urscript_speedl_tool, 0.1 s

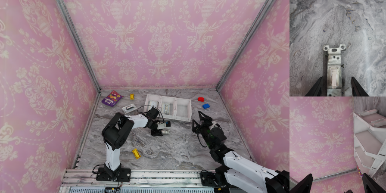R 310 701 427, -16 10 98, -23 96 -14, 80. L 95 868 408, 57 82 -1, -1 -1 -100, 45. Camera 897, -2 76 65, 100 3 0

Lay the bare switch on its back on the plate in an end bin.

speedl(in_tool([0.000, 0.000, 0.000, 0.00, 0.00, 0.00]), a=5) # right
rq_move(36) # right
speedl(in_tool([0.001, -0.003, -0.001, 0.00, 0.00, 0.00]), a=5) # left
rq_move(134) # left
